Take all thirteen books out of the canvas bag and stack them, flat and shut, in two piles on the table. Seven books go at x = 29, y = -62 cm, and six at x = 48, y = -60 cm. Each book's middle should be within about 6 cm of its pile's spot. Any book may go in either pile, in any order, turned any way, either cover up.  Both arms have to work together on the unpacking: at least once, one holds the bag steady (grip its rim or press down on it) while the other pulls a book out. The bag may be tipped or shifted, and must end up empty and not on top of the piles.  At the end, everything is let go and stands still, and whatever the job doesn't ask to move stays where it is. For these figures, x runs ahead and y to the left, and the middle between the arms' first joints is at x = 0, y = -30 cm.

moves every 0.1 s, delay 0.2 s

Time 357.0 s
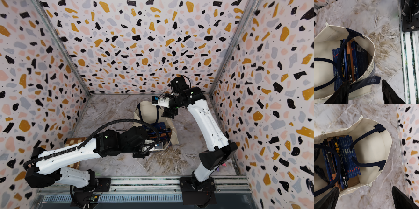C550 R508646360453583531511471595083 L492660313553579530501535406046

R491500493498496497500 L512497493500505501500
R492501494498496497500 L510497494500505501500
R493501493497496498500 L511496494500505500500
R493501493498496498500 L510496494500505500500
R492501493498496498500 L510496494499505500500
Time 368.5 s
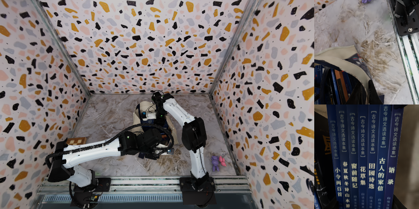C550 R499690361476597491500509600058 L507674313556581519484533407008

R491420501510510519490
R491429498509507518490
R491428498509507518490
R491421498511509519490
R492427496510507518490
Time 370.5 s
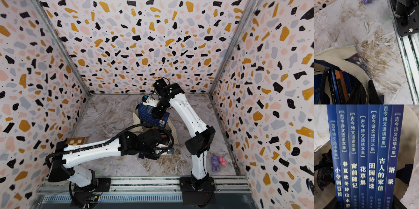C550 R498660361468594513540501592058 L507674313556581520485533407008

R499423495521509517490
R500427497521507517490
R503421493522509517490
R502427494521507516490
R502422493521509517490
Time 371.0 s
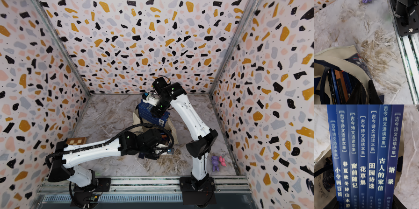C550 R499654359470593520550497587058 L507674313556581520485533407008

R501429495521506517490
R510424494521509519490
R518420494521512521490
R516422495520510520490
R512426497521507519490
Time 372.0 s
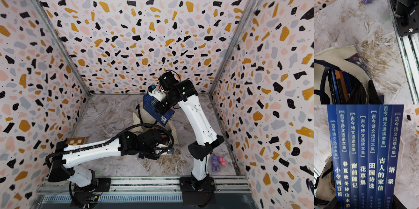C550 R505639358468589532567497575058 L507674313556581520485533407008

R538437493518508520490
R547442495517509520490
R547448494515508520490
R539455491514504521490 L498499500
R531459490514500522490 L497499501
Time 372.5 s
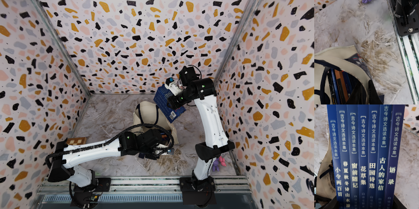C550 R522633361464585539580507560057 L507674313556581520485533407008

R527464488514499522490 L493500501
R524463489516498521490 L489499502
R521465487518498521490 L484499503
R519466487519498521490 L480499504
R516470485519498521490 L477499505
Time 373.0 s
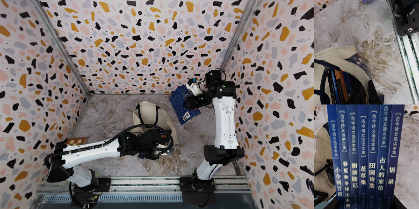C550 R543637361458583537587524544057 L507674312556580520484534407008

R514470488521499521490 L476498505
R510474487520501521490 L478496504
R508476488520502521490 L480497503
R505478488520505522490 L484497502
R503480489519507523490 L486497501
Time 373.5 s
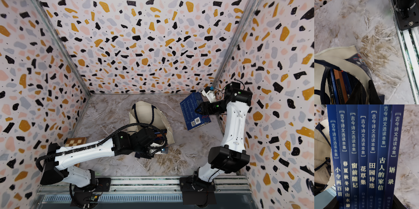C550 R559646355450578537586542528057 L500675314556580520486533407008

R500484490518509523490 L489497501
R497486491517511523490 L490497501
R494489494517512523490 L491497501
R492490496516514523490 L492497501
R491491498516515522490 L492497501
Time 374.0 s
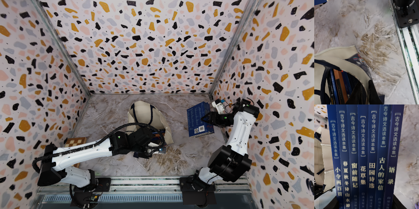C550 R568659347443572541580559506057 L498675314557580520485533407008

R490492500516515522490 L492497501
R489493502516513522490 L493496501
R488494504517512522490 L495496500
R486495507518510522490 L497497500
R484496508519509522490 L498497499
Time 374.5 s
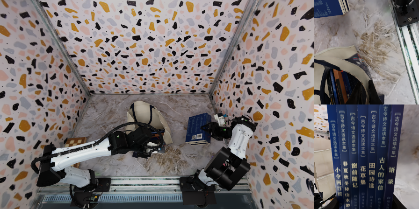C550 R569675341441566546568572484057 L497675314556581519485533407008

R482495510520508522490 L499497499
R482495511521508523490 L499497500
R483495513521507523490 L500497500
R485496515521506524490 L501497500
R486498516521506524490 L502497501
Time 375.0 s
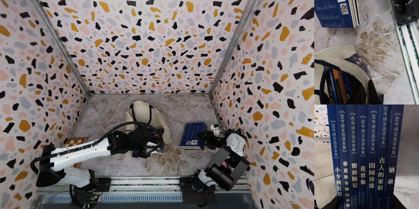C550 R564692337435558549553581474057 L496675314555581519485532406008

R488498516521506523490 L502497501
R492485517522506519490 L502497501
R495485517520506516490 L502497501
R495489513517505514490 L502497501
R495493511514505514490 L502497501
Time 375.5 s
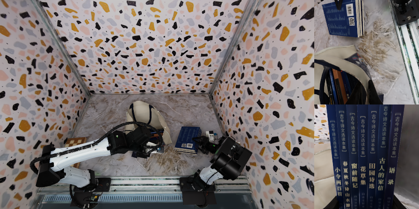C550 R559704337427544553537590476057 L496675314555581519485532406008

R496492508512504512490 L502497501
R497493506510504509490 L502497501
R498494505508504507490 L502497501
R498494504506504507490 L502497501
R499495503504503507490 L502497501
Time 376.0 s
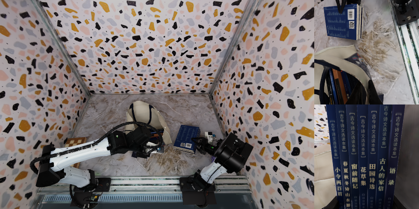C550 R558708339425534557530594484057 L496675314555581519485532406008

R500496503503503506490 L502497501
R499498502502503505490 L502497501
R499499501502502504490 L502497501
R500498500502502503490 L502497501
R500498500501502502490 L502497501
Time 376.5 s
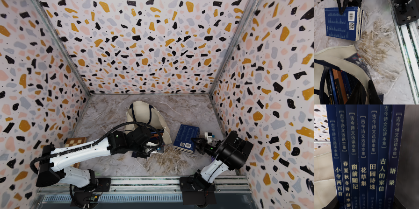C550 R558709340425529560526596487057 L496675314555581519485532406008

R500496499 L502497501
R500496499 L502497501
R500496499 L502497501
R500496499 L502498501
R500496499 L502498501
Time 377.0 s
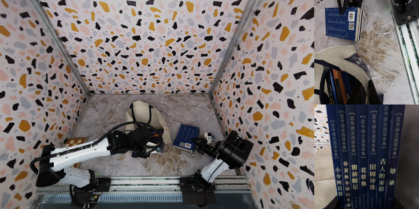C550 R558710340425527560525596488056 L496675314555581519485532406008

R500496499 L502498501
R499496500 L502498501
R499496500 L502498501
R500497500 L502498501
R500497500 L502498501
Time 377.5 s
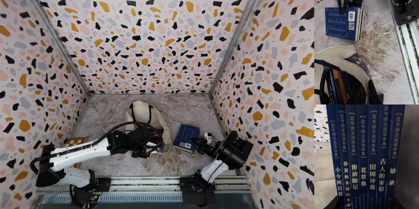C550 R558710340425528561525596487056 L496675314555581519485532406008

R500497501 L502498501
R500497501 L502498501
R499497500 L502498501
R500497500 L502498501
R500497501 L502498501
R500497501 L502498501
R500498501 L502498501
R500498501 L502498501
R500498501501500502536 L502498501
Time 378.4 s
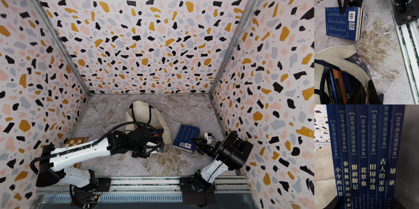C550 R558710340426528561526596487056 L496675314555581519485532406008

R500498501501500502536 L502498500
R500498501501500502530 L502498500
R501500502 L502498500
R501500502 L502498500
R501500502 L502498500
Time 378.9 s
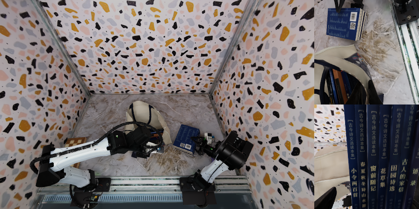C550 R557709340425527560524596486091 L496675314555581519485532406008

R501500502 L502498500
R499502503499500492500 L502498500
R498503504496500486500 L502498500
R501505502493500480500 L501501500
R506508500491500476500 L500503500500500500492
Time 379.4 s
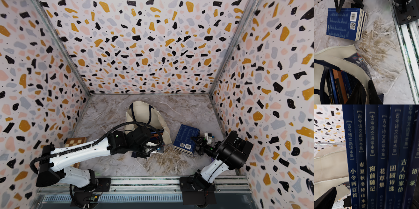C550 R557709340425528560524596485091 L496675314555581519485532406008

R515514496489501476500 L500503501
R522517492488501475500 L500503500
R526517490489501476500 L500503500
R529513490490501477500 L500503500
R526511491493500479500 L500503500
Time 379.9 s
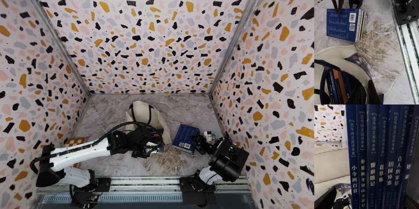C550 R559709339433549556544587477091 L496675314555581519485532406008

R522509493494499481500 L500503500
R516507495496499485500 L500503500
R515508496496499487500 L500503500
R513510495496500489500 L500503500
R513511495496500490500 L500503500
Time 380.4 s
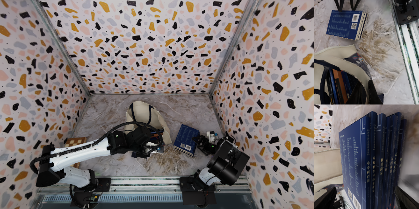C550 R563709337439557554553581474091 L496675314555581519485532406008

R513500493498494486500 L500503500
R514489492499488481500 L500502499
R511478492501482478500 L500502499
R507473490503479478500 L500502499
R499474487502477480500
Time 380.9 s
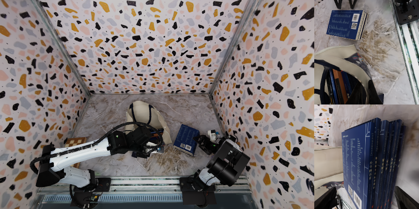C550 R566705338440560553559578479091 L496675315555581519485532407008

R492475485501475482500
R487475486501474483500
R485473487502473483500 L500502499
R483472488503474483500 L500502499
R481472488504474483500
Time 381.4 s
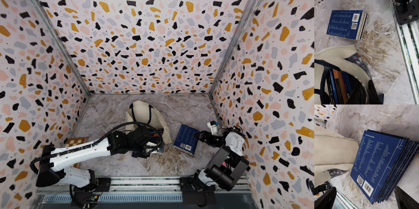C550 R564690338437564544573568505091 L496675315555581520485533407008

R488484488501482486500
R487485489501482486500
R486484491501481485500
R489487494501484485500
R488485495503484485500
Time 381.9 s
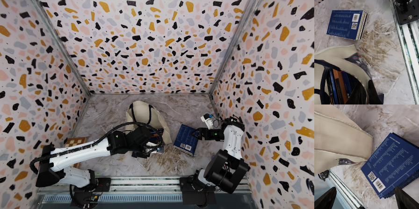C550 R556678338433567533574560531091 L496675315555581520485533407008

R486485495503483484500
R489488496503486485500
R487486498504485485500
R486487498504484484500
R489490499504486485500
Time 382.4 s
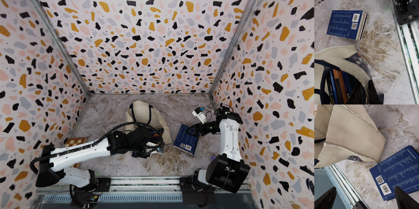C550 R547668339432570523569550551091 L496675315555581520485533407008

R488491501505486484500
R486492501505485484500
R490496502504488485500
R489494503506488485500
R487494503507486483500
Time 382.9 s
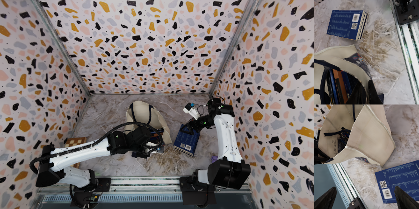C550 R536659339433573515559540570091 L496675315555581520485533407008

R478491504509482482500
R475491506511481482500
R475496506511482482500
R475498508512483482500
R474504510513483482500
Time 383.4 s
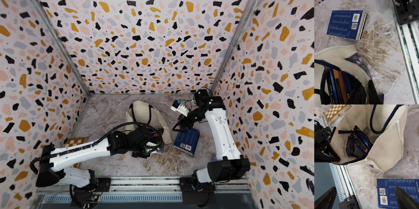C550 R523651338437578505542529586091 L496675315555581520485533407008

R474509511514482482500
R475518513513483482500
R475525516513484483500
R478531518513486484500
R478533521515487486500
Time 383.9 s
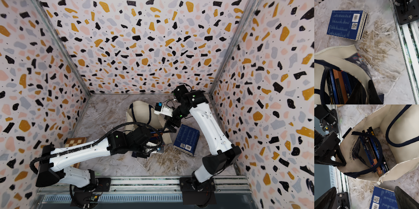C550 R508652336447584494518518597091 L496675315555581520485533407008

R479535523515488487500
R480540523514488487500
R483542524513489487500
R487540523512491488500
R490534522512493490500
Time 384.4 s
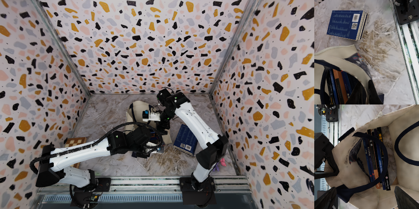C550 R497662337457589488498512599091 L496675315555581520485533407008

R496524520512496492500
R497522518511497492500
R498521517511497492500
R498522516510497492500
R499522516509497492500
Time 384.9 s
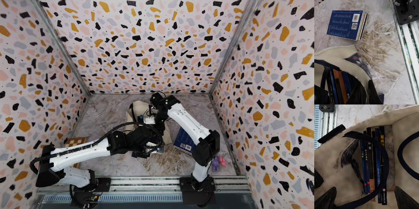C550 R492671339462592488489509599091 L496675315555581520485533407008

R500520516509498492500
R499519515509498492500
R499519514509498492500
R500519514509499492500
R502517514509500493500
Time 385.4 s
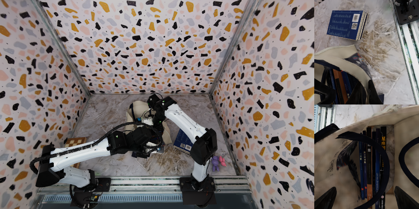C550 R490674340464593487485508599091 L496675315555581520485533407008

R503515515508500493500
R504512515508500494500
R504511514508501494500
R504509514509501494500
R504509514509501494500
